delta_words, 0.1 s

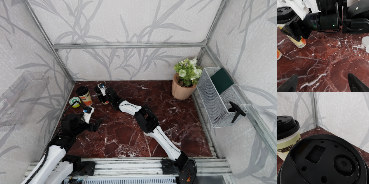R -297 761 624, -70 26 66, 68 -1 73, 79. L -279 723 381, 42 48 77, 88 0 -48, 86. Camera 894, -1 77 63, 100 1 0

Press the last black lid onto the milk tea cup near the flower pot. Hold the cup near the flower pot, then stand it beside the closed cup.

R right 2 down 2 tipaway 1 tipleft 1 open 15 L right 0 tipaway 0 open 1
